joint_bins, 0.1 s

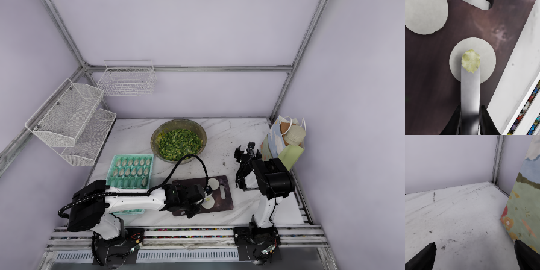R joints 6 105 24 68 25 4, 412 -328 83, 92 -33 -19, -33 -94 2, 93. L joints -72 93 56 -30 -5 -10, 120 -35 51, 19 -34 -92, -88 -48 0, 18. Camera -131 -60 876, 64 -1 -77, -1 -100 0

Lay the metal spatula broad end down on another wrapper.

128 128 128 128 128 128 255 128 128 128 128 128 128 40
